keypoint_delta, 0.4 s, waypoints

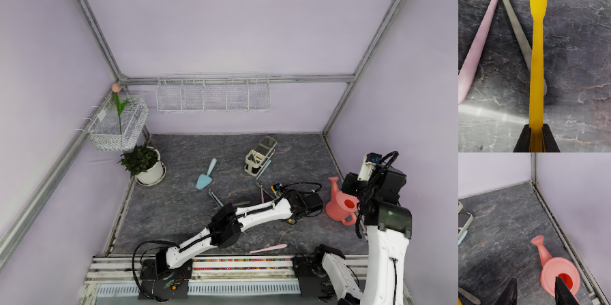R 444 583 349, 29 58 76, 93 0 -36, 37. L 248 823 333, 8 91 40, 92 -22 32, 12. Camera 884, 0 78 63, 100 0 0

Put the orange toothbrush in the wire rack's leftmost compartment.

R501500500504500499496500502 L501492500497499503505497505
